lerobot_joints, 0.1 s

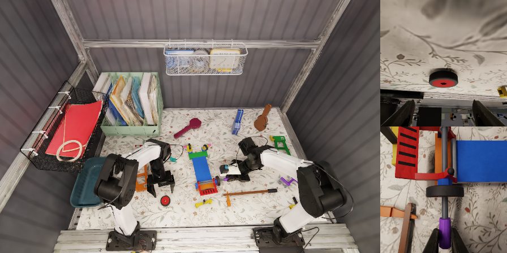R joints 18 94 53 -42 -32 -78, 243 -130 53, -8 53 -84, 99 16 0, 13. L joints -20 104 65 -76 15 -30, 181 184 56, -48 -11 -87, 22 -98 0, 70. Camera -107 67 894, 63 -1 -78, -2 -100 0
{"right_j1.pos": 17.8, "right_j2.pos": 94.0, "right_j3.pos": 52.9, "right_j4.pos": -42.0, "right_j5.pos": -31.7, "right_j6.pos": -78.1, "right_grip.pos": 15, "left_j1.pos": -20.4, "left_j2.pos": 103.7, "left_j3.pos": 64.5, "left_j4.pos": -76.0, "left_j5.pos": 14.9, "left_j6.pos": -29.7, "left_grip.pos": 79}

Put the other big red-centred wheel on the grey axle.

{"right_j1.pos": 17.4, "right_j2.pos": 94.0, "right_j3.pos": 52.9, "right_j4.pos": -42.0, "right_j5.pos": -31.6, "right_j6.pos": -78.2, "right_grip.pos": 0, "left_j1.pos": -20.3, "left_j2.pos": 104.0, "left_j3.pos": 64.4, "left_j4.pos": -75.8, "left_j5.pos": 15.0, "left_j6.pos": -29.7, "left_grip.pos": 79}
